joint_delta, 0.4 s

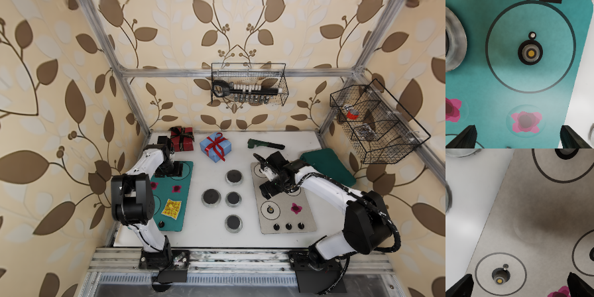R joints 28 88 62 -52 1 1, 269 -161 104, 18 9 -98, 47 -89 0, 93. L joints 2 101 74 -54 0 0, 355 320 96, 16 1 -99, 4 -100 0, 80. Camera -117 54 888, 63 1 -78, 1 -100 -1

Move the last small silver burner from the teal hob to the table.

R500500500500500500501 L620669745439501484500
